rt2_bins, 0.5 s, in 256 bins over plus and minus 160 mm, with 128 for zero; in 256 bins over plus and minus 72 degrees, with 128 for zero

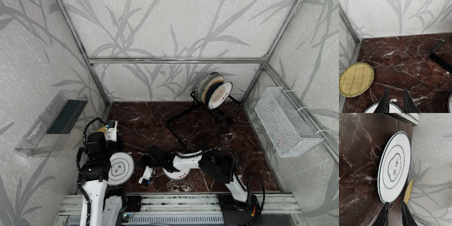R 180 243 72, 2 88 -47, 0 47 88, 18. L 265 308 270, 89 -9 -46, -10 -100 0, 18. Camera -115 58 897, 64 0 -77, -1 -100 0

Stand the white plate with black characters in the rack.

0 128 128 129 128 128 128 206 128 128 128 128 128 128 206
